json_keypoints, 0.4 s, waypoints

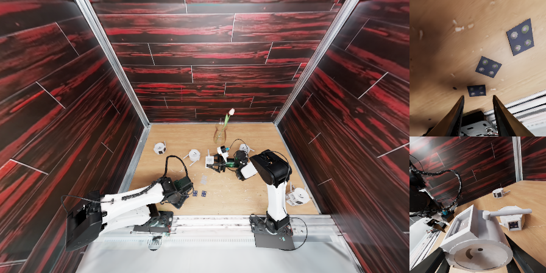R 293 15 111, 0 100 -1, 92 0 -40, 72. L 89 189 30, 3 0 -100, -50 -87 -1, 48. Camera -58 26 795, 63 4 -78, 5 -100 -1
{"right": {"points": [293.8, -104.5, 112.7, 251.3, 15.6, 129.4, 335.6, 15.4, 93.0]}, "left": {"points": [85.3, 189.0, 149.6, 71.6, 159.1, 29.2, 105.5, 218.5, 30.0]}}

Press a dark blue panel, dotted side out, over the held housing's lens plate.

{"right": {"points": [293.8, -104.5, 112.7, 270.1, 15.6, 121.3, 316.8, 15.4, 101.0]}, "left": {"points": [85.5, 190.8, 143.4, 70.3, 160.7, 23.1, 101.5, 222.5, 23.6]}}
